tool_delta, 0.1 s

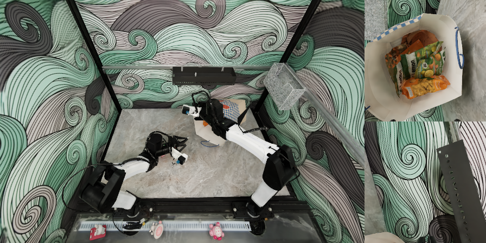R 69 553 603, -45 21 86, 25 -90 35, 4. L 17 696 448, 87 20 45, -13 97 -18, 45. Camera 887, 0 76 65, 100 0 0

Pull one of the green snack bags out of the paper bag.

R500500500500500500496 L483474529510497504499
